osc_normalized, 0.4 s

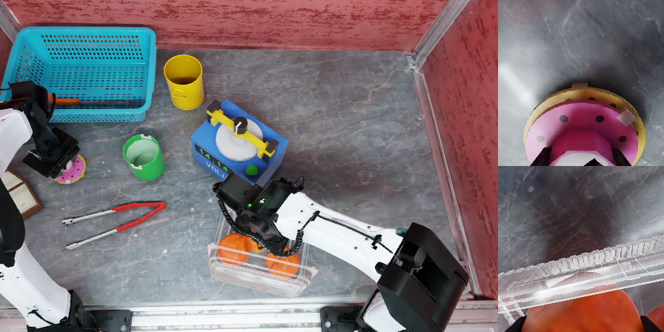R 191 -73 46, 3 -1 -100, -46 -89 0, 65. L 361 392 32, 3 5 -100, 85 -53 0, 36. Camera 13 2 851, 39 -6 -92, -2 -100 6

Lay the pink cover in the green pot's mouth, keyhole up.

[-0.017, -0.037, 0.195, -0.047, 0.021, 0.007, -0.39, 0.009, 0.000, 0.143, -0.002, -0.031, -0.012, 0.27]
